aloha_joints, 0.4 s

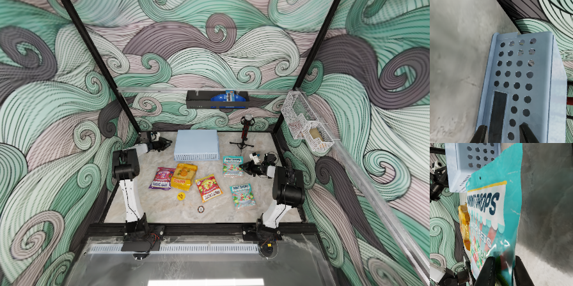R joints -13 102 46 -5 -60 22, 359 -235 79, 42 79 -44, -4 -47 -88, 15. L joints 9 134 93 -6 44 -38, 571 275 63, 59 -62 -52, 16 -54 83, 26. Camera -118 -49 894, 64 -1 -77, -1 -100 1
[0.150, 2.336, 1.624, -0.099, 0.774, -0.670, 0.29, -0.221, 1.780, 0.801, -0.081, -1.050, 0.387, 0.17]

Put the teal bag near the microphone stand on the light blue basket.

[0.116, 2.123, 1.528, -0.224, 0.759, -0.671, 0.29, -0.130, 1.789, 0.955, -0.103, -1.153, 0.484, 0.00]
